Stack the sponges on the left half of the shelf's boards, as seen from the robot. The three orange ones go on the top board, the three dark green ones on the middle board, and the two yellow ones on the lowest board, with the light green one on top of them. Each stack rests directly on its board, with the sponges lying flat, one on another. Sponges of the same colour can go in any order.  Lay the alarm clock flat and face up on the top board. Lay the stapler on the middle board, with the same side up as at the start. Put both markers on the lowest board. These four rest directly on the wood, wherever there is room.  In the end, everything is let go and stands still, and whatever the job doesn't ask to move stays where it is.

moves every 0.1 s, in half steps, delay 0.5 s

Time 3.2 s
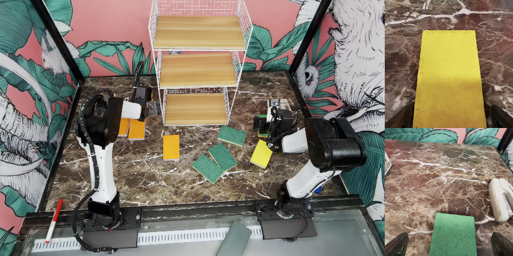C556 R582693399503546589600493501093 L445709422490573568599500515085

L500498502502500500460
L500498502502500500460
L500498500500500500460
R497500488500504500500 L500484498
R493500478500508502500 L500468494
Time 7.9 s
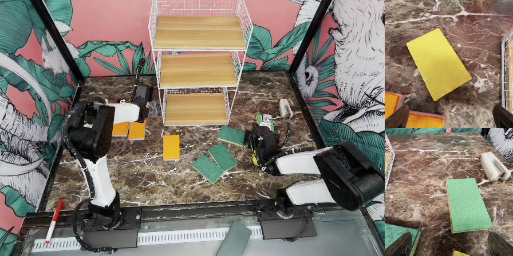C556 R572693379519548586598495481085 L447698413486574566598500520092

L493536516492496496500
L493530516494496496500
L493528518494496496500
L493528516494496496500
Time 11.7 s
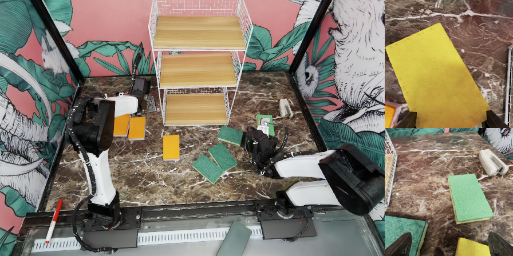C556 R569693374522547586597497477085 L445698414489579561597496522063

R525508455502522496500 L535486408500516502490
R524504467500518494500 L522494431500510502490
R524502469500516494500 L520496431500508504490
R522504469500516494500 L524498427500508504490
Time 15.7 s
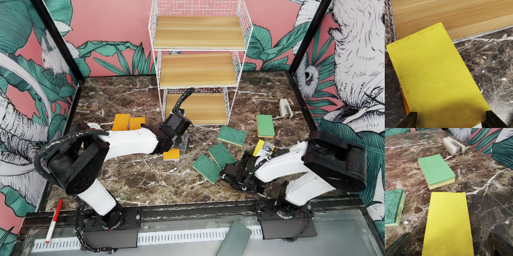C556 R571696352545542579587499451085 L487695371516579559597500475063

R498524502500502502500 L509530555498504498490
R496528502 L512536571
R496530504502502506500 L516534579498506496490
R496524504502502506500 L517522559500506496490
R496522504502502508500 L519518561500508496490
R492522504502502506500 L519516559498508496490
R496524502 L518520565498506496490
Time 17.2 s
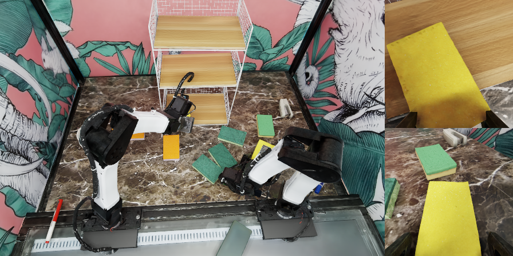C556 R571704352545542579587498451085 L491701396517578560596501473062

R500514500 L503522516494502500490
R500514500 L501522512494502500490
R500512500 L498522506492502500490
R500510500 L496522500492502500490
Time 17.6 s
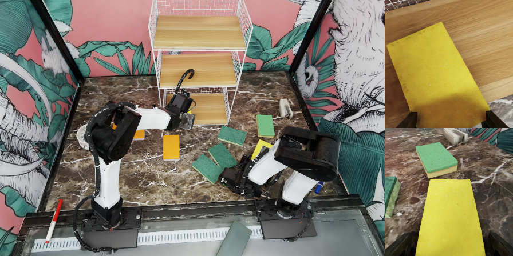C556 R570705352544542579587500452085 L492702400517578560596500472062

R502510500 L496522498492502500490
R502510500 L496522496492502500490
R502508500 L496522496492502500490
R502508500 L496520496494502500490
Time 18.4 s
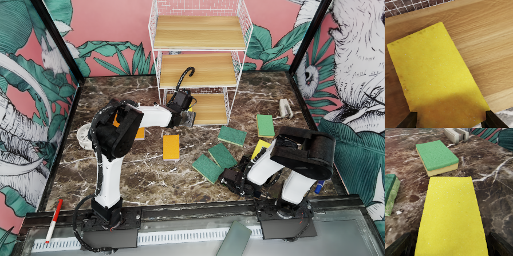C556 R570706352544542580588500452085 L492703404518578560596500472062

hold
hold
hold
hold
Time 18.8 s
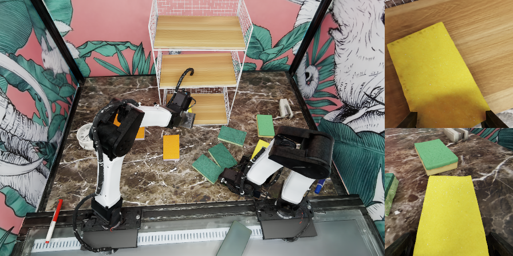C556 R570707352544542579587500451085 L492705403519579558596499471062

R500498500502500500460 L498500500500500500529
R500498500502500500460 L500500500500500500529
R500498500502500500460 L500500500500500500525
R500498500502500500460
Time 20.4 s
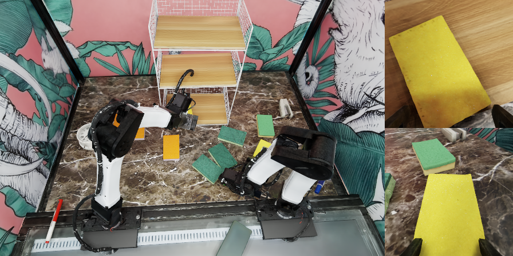C556 R571706352545543578587499450054 L491704400518580557595499470090

R460474508502492500490 L426462466520490495500
R470478506502494500490 L443464481518492497500
R467480508502492498490 L445464487518494497500
R464482508500492498490 L441466487520496497500
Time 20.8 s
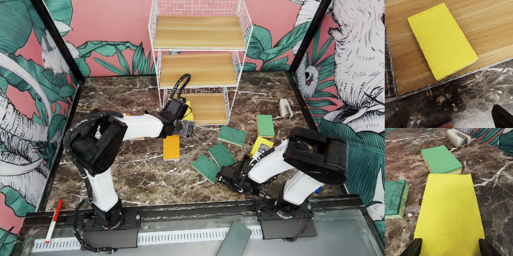C556 R567701352543543580588501452054 L486698388518579559596501471090

R449478511502490500490 L421472476520496497500
R457482510502490498490 L441474481516498497500
R459486510500490496490 L449472485516500495500
R457488512500488494490 L447474485516502495500
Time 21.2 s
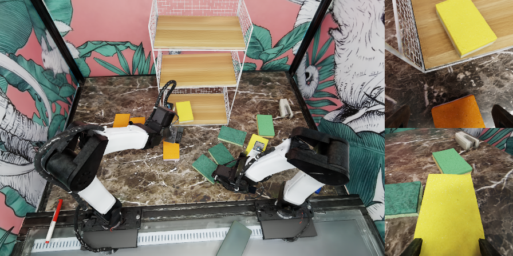C556 R562698353540543581589501455054 L476695381516575564597501475090

R445484515500488496490 L429478476518500497500
R451486511502488496490 L447480481516502497500
R449486513502488498490 L453478483516504497500
R449488513502488498490 L449480483516506497500
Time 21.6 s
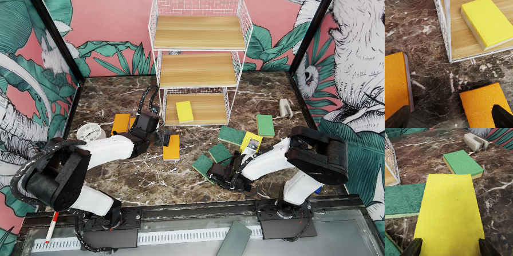C556 R556696355537543582591503458054 L463693377513571569598503479090

R439486517504488500490 L431482478516504497500
R447486513504490500490 L453484483514506497500
R443486515504488500490 L459484484514508497500
R437486517504488500490 L455488481514510497500
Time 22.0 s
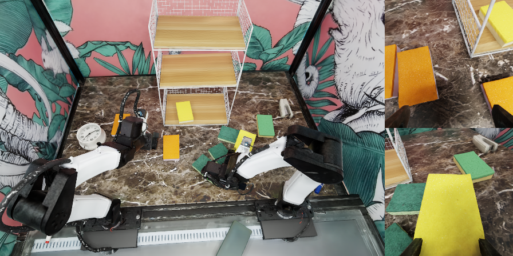C556 R550695356534543583592501462054 L452691374511567574598503482090

R435486518504486500490 L449488479514508497500
R423484520504486502490 L445488479516508499500
R419484522504484502490 L449488479518512499500
R429486518504486502490 L465492484514512499500
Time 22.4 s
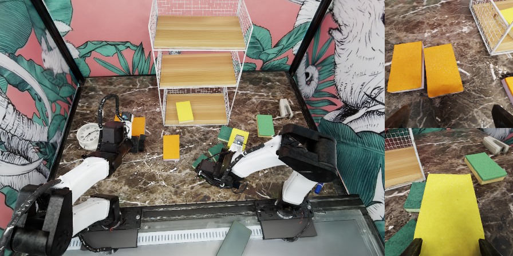C556 R544694358530544585594501466054 L440690371509562578599503486090

R425486518504484502490 L465490486516514499500
R421486518502484500490 L463488488520516499500
R431488516502486500490 L468490490518512499500
R425486518502486502490 L464494490520514499500
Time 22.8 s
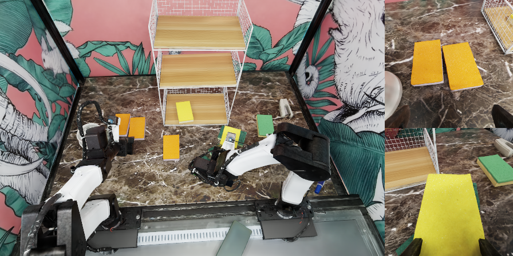C556 R535693360526543586596500471054 L428689367507558581599503489090

R423488516502484502490 L464492492522516499500
R429490514502486504490 L460490492522512499500
R421490516502484504490 L460492496526512501500
R417490515500484504490 L460496500530514504500
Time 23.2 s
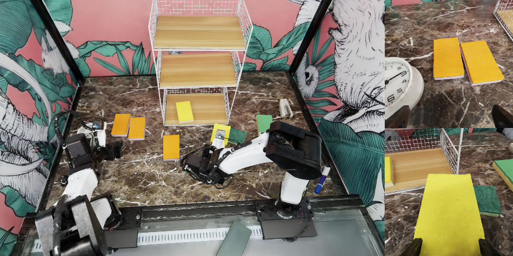C556 R526692363521543588597499477054 L416690364505554584600502493090

R423490514500486506490 L464492502530512504500
R417488515500484506490 L464494506532512506500
R413488515500482506490 L465486514534512508500
R425492514500484504490 L475486515530512508500
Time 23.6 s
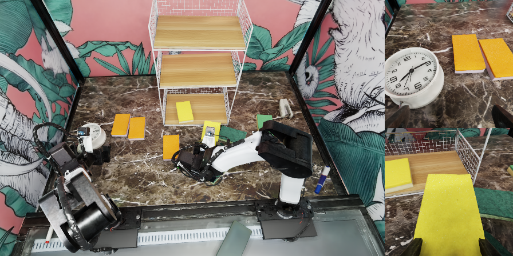C556 R517690365517542589598499482054 L406692361505550586600499495090

R427490512500486506490 L477482517528510510500
R431490510500486506490 L477476523529510514500
R429490512500486506490 L475482521526508509500
R437492509502488506490 L479482517522506507500
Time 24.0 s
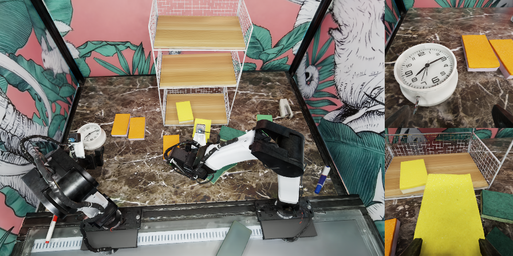C556 R508689368512542590599498487054 L398696360506543590600496495090

R446492507502488506490 L481478517520506507500
R452492505502490506490 L487480515518506507500
R454492505500490508490 L489486513516506503500
R454490505500490508490 L491490512514504501500
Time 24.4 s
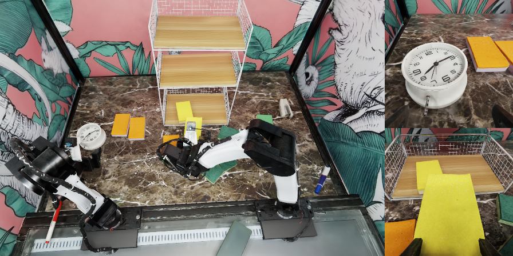C556 R500689370508542590600498492054 L394700361507536593600496494090

R454492505500490508490 L491490512512504501500
R456492506502492508490 L493490512512504501500
R458492506502492508490 L493488510512504501500
R464492504502494508490 L498490506510504501500
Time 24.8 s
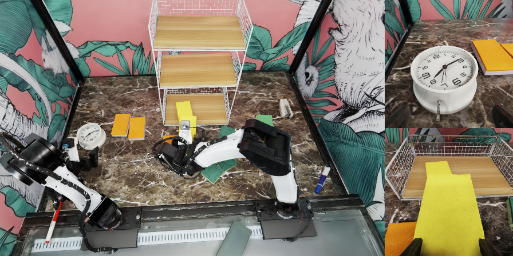C556 R495689371505542590600497495054 L391700363507530595600498494090

R468492502502494508490 L500486504508506500500
R472492500501494510490 L504486504506506500500
R474494501502494508490 L506488504506506500500
R474494501502496508490 L506490502504504498500
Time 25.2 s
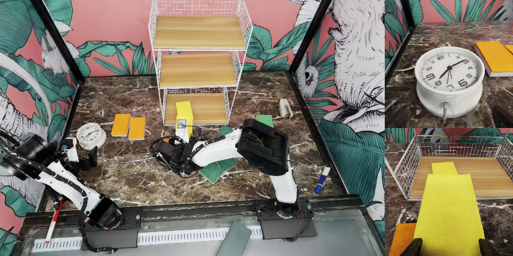C556 R492688372503543590600497498054 L389701364506527596600499494090

R476494501502496508490 L506490502504504498500
R478494501500496508490 L506492502
R484494499500496506490 L504494502
R490496499 L504496500
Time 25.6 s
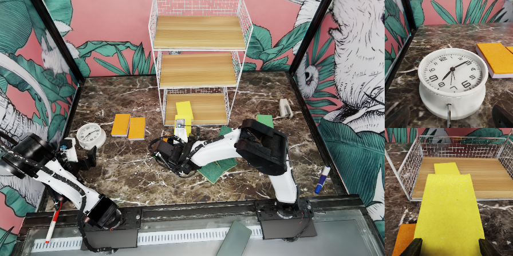C556 R491688372503542590600497499054 L388701365506525597600499494090

R494498500
hold
hold
hold
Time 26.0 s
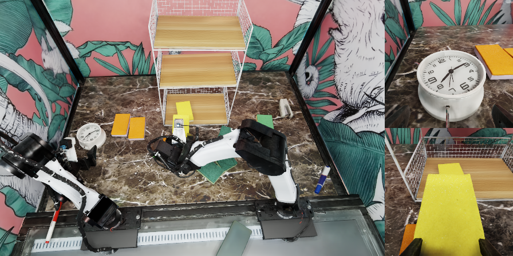C556 R489688372500542591600499500054 L389700365507524597600499493090

hold
hold
R506506508 L501506510
R511510519500498500490 L503512522
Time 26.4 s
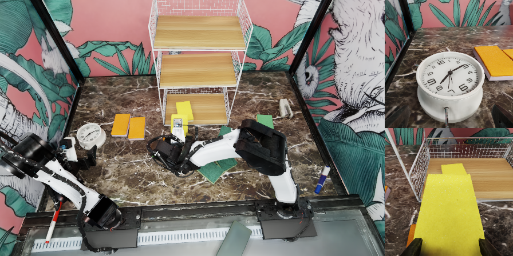C556 R488687372499542591600501501054 L389700365508523597600499492090

R516518535500494500490 L502516530
R525528549500490498490 L498520536
R532532570500488498490 L490512534500494502500
R526528582502486500490 L486508529500492502500
R512518567504486502490 L485506521500492502500
R504516568504486502490 L487508517498492502500
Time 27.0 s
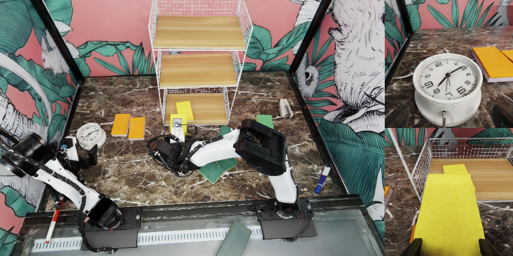C556 R487687373497542591600501503054 L390700366510523597600499490090

R500514566502486502490 L489510513498494500500
R500514568502486502490 L491510514498494500500
R505510560502490502490 L491510512498494500500
R495502552502492504490 L491510510
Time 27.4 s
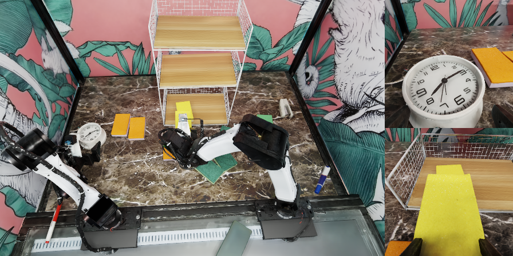C556 R492693383495543590600499506054 L391701371511522597599499490090

R488496541504492504490 L492510508
R486494539504494506490 L492510508
R494500536 L494510508
R498502532 L494510508
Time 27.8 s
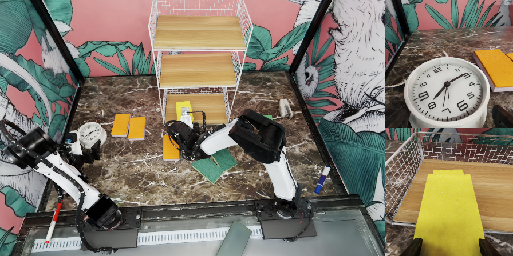C556 R494697394491544589599498511054 L391701373509522597600499491090

R500500528 L494510508
R501498526 L494510506
R500496528 L494510506
R501498526 L494510506
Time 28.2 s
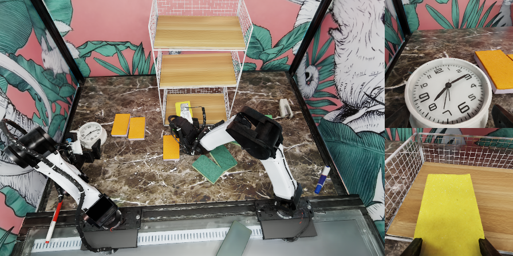C556 R493698399488543589599499514054 L391701374509522597600499491090

R501498520 L494510506
R501498514 L494510504
R501496512 L494506502
R503494512 L496502500
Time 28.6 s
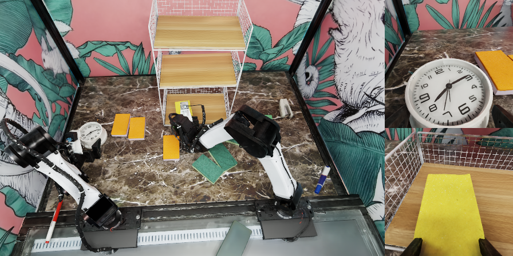C556 R492699402487543589599499515054 L391701374509522597600500491090

R503494510
R503494510
R503496510
R502498506
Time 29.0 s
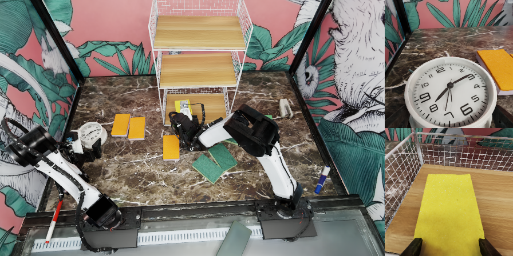C556 R492699403487543589599499515054 L390703375508523597600499492090

hold
hold
hold
R500500500500500500527
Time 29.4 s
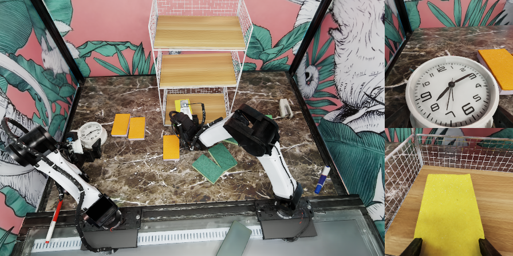C556 R492699404487543589599500515054 L390703375507523597600499493090

R500500500500500498527
R500500500500500498523
hold
hold
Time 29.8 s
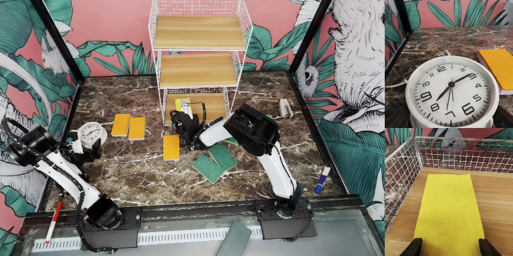C556 R492698405487542590599501514054 L390703375507523597600499493090

hold
R502486494
R503472488 L498500498500502500500
R513454475
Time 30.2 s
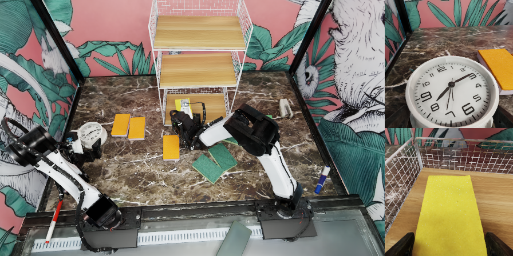C556 R492698405487542590599501515079 L390703375507523597600499493090

R524432465498504502500 L500500496
R551428455496508504500 L500500496500504500500
R567436448494512506500 L500500496
R575462448492512504500 L500500496
R585486451488514503500 L502498496500506500500
R591494453486516503500 L502498498500508500500
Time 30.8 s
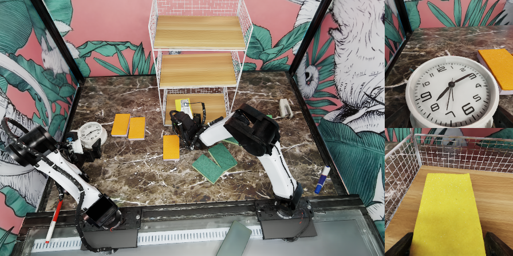C556 R493698404487544589599499515079 L390703375507523597600499493090

R595492451486516503500 L502496498500508500500
R574486466490514505500 L504494500502508502500
R576488468490514505500 L504496498
R580494464488514505500
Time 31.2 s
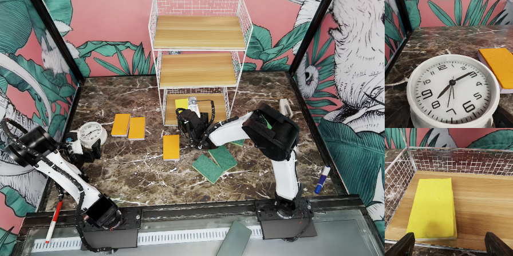C556 R501689398489546588599501511079 L390703374507524597600499493090

R595502455486516505500
R574498464488512505500
R572498464488512505500 L498500500500502500500
R576504460486512505500
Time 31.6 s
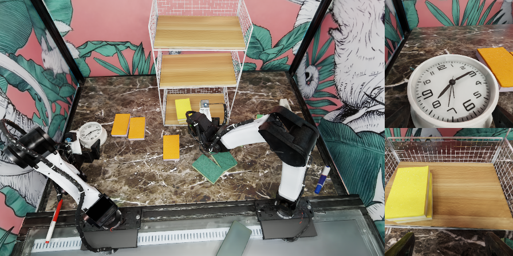C556 R512689392494551586600503506079 L390703374510524597599499490090

R593508453484514503500
R574506462486510503500
R572506462486510503500 L500500500500504500500
R576510458484510503500 L500500502
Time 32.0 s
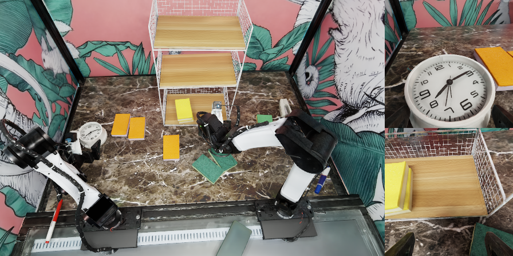C556 R523689388499555584600505499079 L390703374512523597599499488090

R593512449482514503500
R572510458486510503500
R571512456486510503500
R575518452484510503500 L502500502500504500500
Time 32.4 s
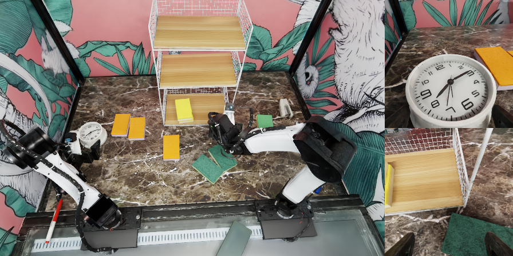C556 R534688384502559581600506492079 L390703374512523596599499488090

R591520447482512503500
R571514456484510501500
R567516454484508501500 L500500502
R571522450482508501500 L500500504
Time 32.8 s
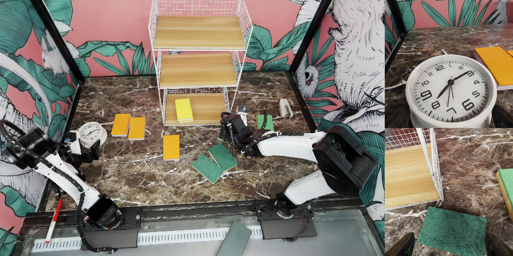C556 R545688380506563577599508486079 L390703374513523596599499486090

R589524443480510501500 L500500504
R567520452482506499500
R561522449482504499500
R565526446480504499500 L500500504
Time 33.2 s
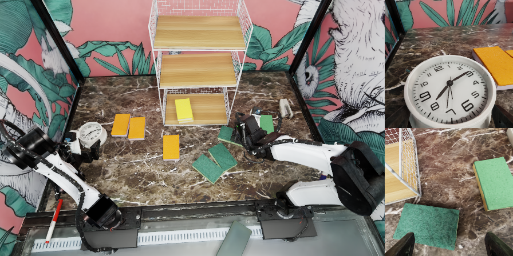C556 R557689375509567573597509479079 L390703374515523596599499485090

R582528438480506499500 L502500504
R559524447482502499500 L500500504
R553526447480500499500
R555530443480500501500 L500500504
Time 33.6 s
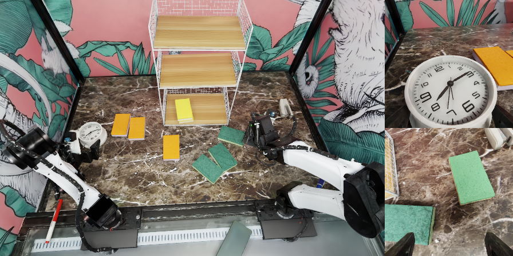C556 R568689371513571569595510471079 L390703374515523596599499485090

R561528441480504501500 L500502504
R560528437482502501500 L500502504
R558528437480500503500 L498502504
R541530446482498503500
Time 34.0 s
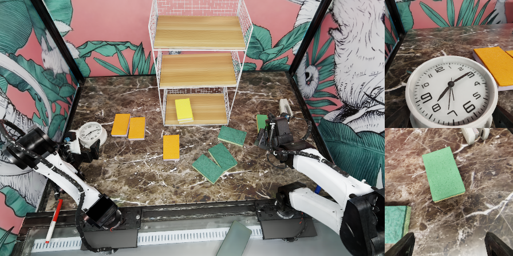C556 R580689366517574565593510465079 L390703374515523596599499485090

R537528444484496503500
R535530444484494503500 L500502502
R550528435486500503500 L500502504
R548526437486498503500 L500502504
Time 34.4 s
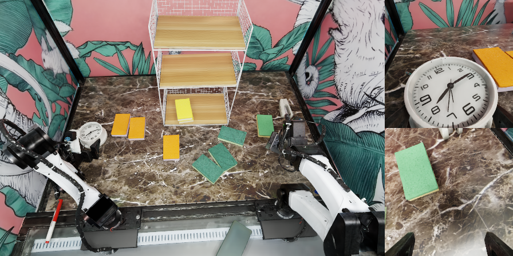C556 R592690360521578559590508457079 L390703375515523596599500484090

R537526438488494503500 L500502504
R531526440490494501500
R529524440494494502500
R527524441494494502500 L500502502
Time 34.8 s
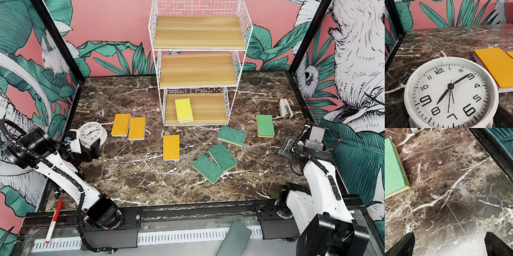C556 R603692353526581553586506450079 L390703375515523596599499485090

R523522445496492502500
R512520457498490502500 L500502504
R504520468500488502500
R493516484502488502500
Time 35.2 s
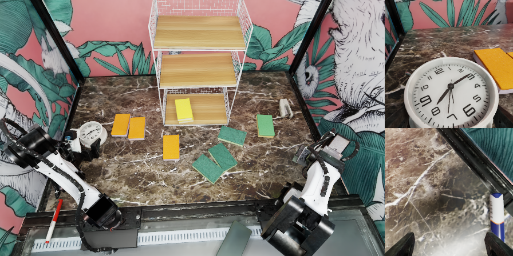C556 R615693343531583547581502442079 L390702376515523596599499485090

R491512489504488502500
R493512490504492502500
R493514488504494504500
R492512492504494504500
